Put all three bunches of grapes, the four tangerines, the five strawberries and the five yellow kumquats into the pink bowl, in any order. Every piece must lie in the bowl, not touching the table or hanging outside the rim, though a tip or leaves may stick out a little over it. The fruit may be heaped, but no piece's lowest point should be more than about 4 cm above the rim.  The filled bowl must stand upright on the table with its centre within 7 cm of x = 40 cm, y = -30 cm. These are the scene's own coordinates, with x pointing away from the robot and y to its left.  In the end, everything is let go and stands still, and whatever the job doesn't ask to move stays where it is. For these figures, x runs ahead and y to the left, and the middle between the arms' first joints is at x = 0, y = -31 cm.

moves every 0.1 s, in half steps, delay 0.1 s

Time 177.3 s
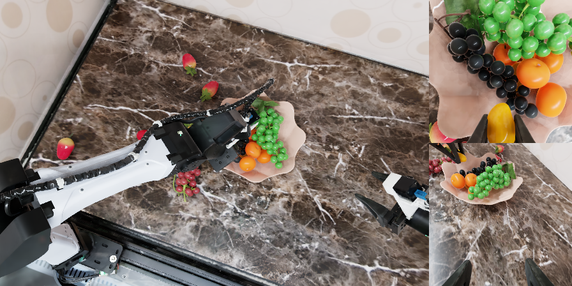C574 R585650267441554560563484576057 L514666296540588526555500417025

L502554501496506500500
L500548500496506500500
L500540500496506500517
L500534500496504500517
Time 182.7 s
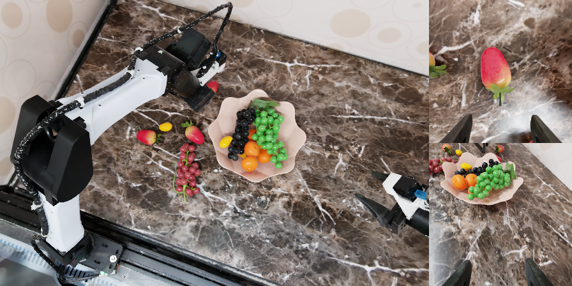C574 R585650267441554560563484576058 L494672333525594522568499427060

L539446542518506480500
L537446541518506480500
L538444535518508480500
L537442532518508480500
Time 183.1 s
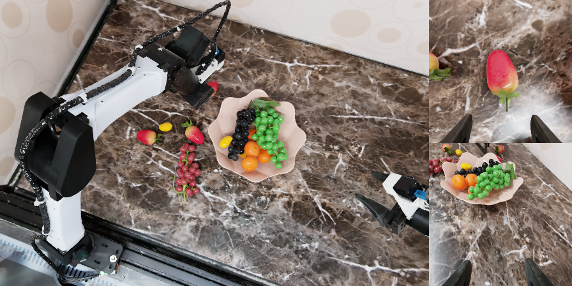C574 R585650267441554560563484576058 L494674335525594522569499427060

L541440529518508480500
L542440528518508480500
L542440528516508479500
L542440528516508479500
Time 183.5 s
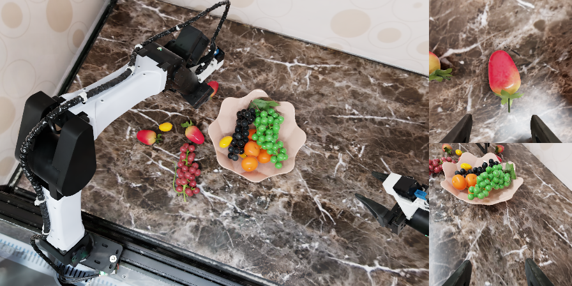C574 R585650267441554560563484576058 L494673336525594522568499427060

L537446525515506481500
L526458519512504486500
L517468511509502491500
L511472509508502493500
